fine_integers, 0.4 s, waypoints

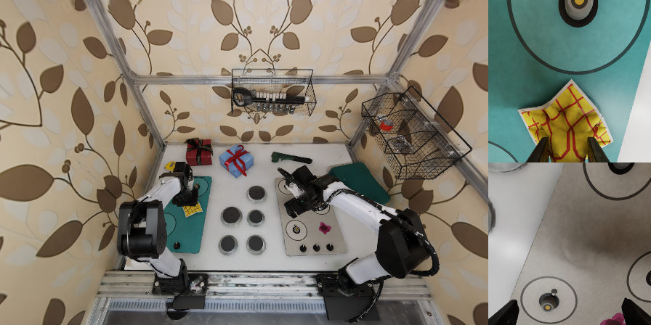R 269 -161 104, 18 9 -98, 46 -89 0, 93. L 311 312 68, 16 1 -99, 4 -100 0, 33. Camera -117 54 888, 63 1 -78, 1 -100 -1
26870,-16150,10374,-29946,-7388,-2983,9329,31138,31165,6791,-31242,-587,-2451,3342

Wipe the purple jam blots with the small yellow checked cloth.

26814,-16110,10363,-29934,-7476,-3068,9340,31530,30112,5048,-31308,-401,-2503,0
